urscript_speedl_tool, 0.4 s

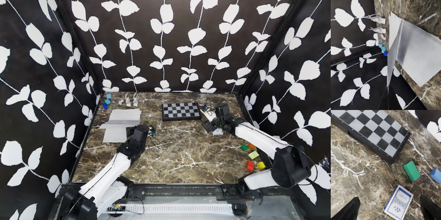R 280 750 508, -17 77 62, 76 -30 57, 87. L -179 710 420, -38 45 81, -1 87 -49, 0. Camera 885, 1 79 62, 100 -2 0

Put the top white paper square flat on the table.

speedl(in_tool([0.052, -0.060, 0.004, 0.27, -0.29, -0.59]), a=5) # right
rq_move(15) # right
speedl(in_tool([0.001, 0.000, 0.002, 0.00, 0.01, -0.01]), a=5) # left
rq_move(255) # left
